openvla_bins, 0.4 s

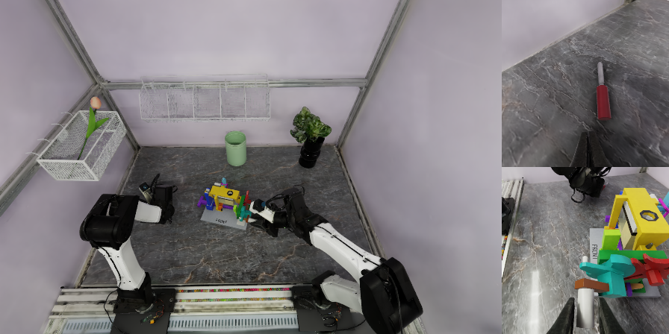R 12 198 786, -84 16 51, 23 -76 61, 26. L -454 160 982, -66 -7 75, 66 -54 53, 0. Camera 878, 0 -63 -77

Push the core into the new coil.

128 128 128 128 128 128 69 128 128 128 127 127 128 0
